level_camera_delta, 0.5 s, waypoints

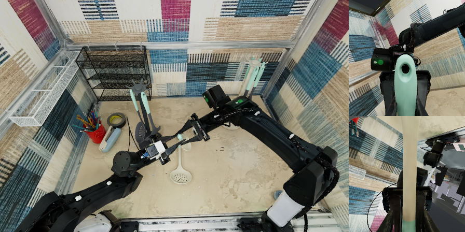R 21 499 301, -86 39 -32, 47 37 -80, 34. L 15 463 279, 87 -38 31, 46 40 -79, 20. Camera 795, -1 78 63, 100 1 0

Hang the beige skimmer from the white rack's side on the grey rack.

R536496498497496494501 L451535501451505495480
